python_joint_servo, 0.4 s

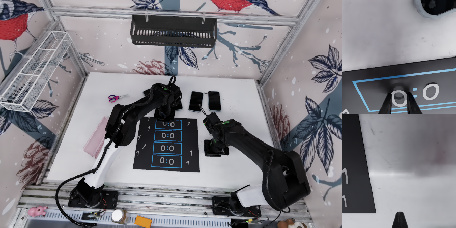R joints 25 83 52 -58 1 24, 207 -208 66, -1 0 -100, 1 -100 0, 0. L joints -34 143 125 -71 1 -28, 398 25 20, 0 -1 -100, -12 -99 1, 19. Camera -113 -13 872, 55 1 -83, 5 -100 2
right.servo_j([0.440, 1.449, 0.901, -1.016, 0.016, 0.425])
right.gripper.move(0.000)
left.servo_j([-0.594, 2.491, 2.189, -1.237, 0.014, -0.489])
left.gripper.move(0.019)

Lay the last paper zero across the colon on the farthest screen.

left.servo_j([-0.598, 2.496, 2.190, -1.242, 0.009, -0.494])
left.gripper.move(0.016)
